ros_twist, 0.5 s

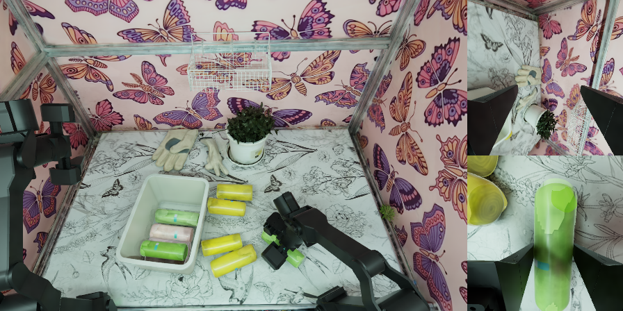R 205 -200 27, 14 15 -98, 70 -72 0, 48. L 357 340 374, 78 -2 -62, 62 -3 78, 86. Camera -121 -52 883, 63 0 -77, -2 -100 -1

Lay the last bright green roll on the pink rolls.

right_twist: {linear: {x: -0.006, y: -0.004, z: 0.033}, angular: {x: 0.00, y: -0.01, z: 0.03}}
right_gripper: {position: 0.035}
left_twist: {linear: {x: 0.000, y: 0.000, z: 0.000}, angular: {x: 0.00, y: 0.00, z: 0.00}}
left_gripper: {position: 0.086}
